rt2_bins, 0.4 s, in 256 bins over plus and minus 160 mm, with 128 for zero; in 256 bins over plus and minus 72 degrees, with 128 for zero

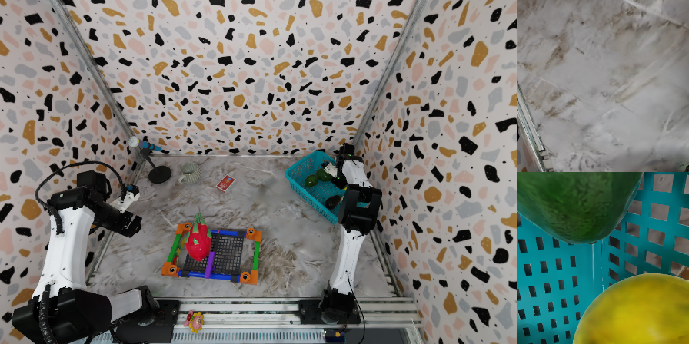R 514 -469 60, 26 -31 -92, 58 -71 40, 24. L 224 382 217, 24 6 -97, -29 -95 -13, 97. Camera -114 -55 889, 64 -1 -76, 0 -100 1

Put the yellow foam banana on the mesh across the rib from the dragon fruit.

0 101 169 184 134 129 125 207 128 128 128 128 128 128 18
